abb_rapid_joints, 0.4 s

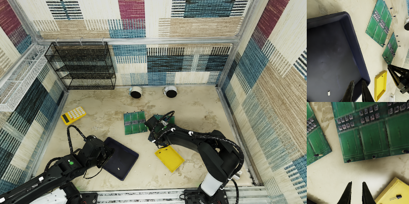R joints 43 95 56 -28 11 61, 290 -86 51, 40 12 -91, -31 -91 -25, 16. L joints -43 49 26 -24 -6 -80, 204 143 97, 56 -38 -74, 43 -62 65, 13. Camera -127 -61 884, 63 -1 -77, -3 -100 -1
T_ROB_R: MoveAbsJ [43.0,94.8,55.9,-28.4,11.0,61.3], vmax, fine, tool0;
T_ROB_R: g_MoveTo 16.2;
T_ROB_L: MoveAbsJ [-43.1,49.0,26.1,-24.4,-6.4,-80.3], vmax, fine, tool0;
T_ROB_L: g_MoveTo 12.5;

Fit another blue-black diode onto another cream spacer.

T_ROB_R: MoveAbsJ [41.2,93.0,58.4,-39.6,9.7,82.4], vmax, fine, tool0;
T_ROB_R: g_MoveTo 16.3;
T_ROB_L: MoveAbsJ [-41.0,56.4,33.2,-39.3,-6.9,-95.1], vmax, fine, tool0;
T_ROB_L: g_MoveTo 11.4;
